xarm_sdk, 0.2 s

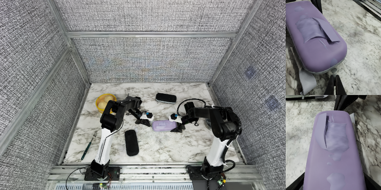R 299 -137 25, -5 78 -62, 100 6 -1, 83. L 302 24 25, -43 -68 -59, -87 49 7, 4. Camera -123 68 887, 64 0 -77, 0 -100 0
right.set_servo_cartesian([299.1, -137.4, 24.9, -179.1, -51.8, 92.5])
right.set_gripper_position(761)
left.set_servo_cartesian([302.3, 23.8, 25.2, 172.9, -53.8, -113.6])
left.set_gripper_position(33)

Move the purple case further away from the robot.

right.set_servo_cartesian([286.4, -134.0, 30.8, -177.6, -52.4, 102.3])
right.set_gripper_position(667)
left.set_servo_cartesian([321.8, 10.1, 33.0, 179.4, -54.0, -120.3])
left.set_gripper_position(0)
